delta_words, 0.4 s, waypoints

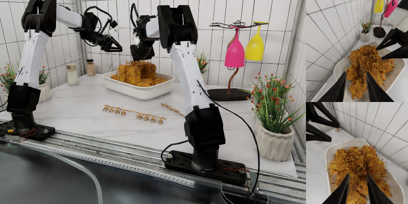R -70 214 1099, -26 57 78, 94 -5 35, 37. L -170 177 1171, 86 45 22, 19 12 -97, 42. Camera 385, 0 37 93, 100 1 0

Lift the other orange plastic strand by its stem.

R left 4 down 16 near 141 tipnear 17 ccw 18 tipright 20 close 12 L open 1
